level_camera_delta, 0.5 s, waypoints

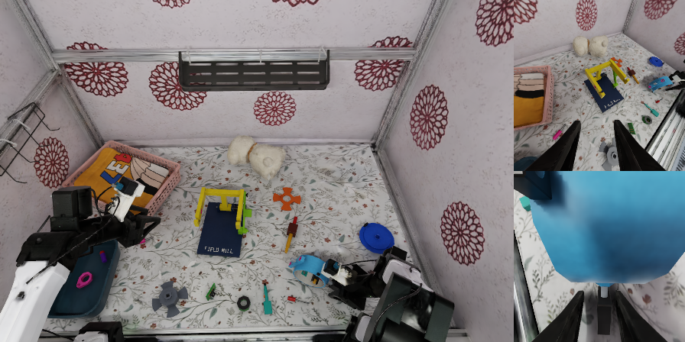R 226 878 295, -55 80 23, 39 1 92, 40. L -274 641 391, 55 57 60, 79 -12 -60, 45. Camera 900, 0 76 65, 100 0 0

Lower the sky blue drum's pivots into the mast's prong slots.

R503500505501502499481 L500500500500500500501
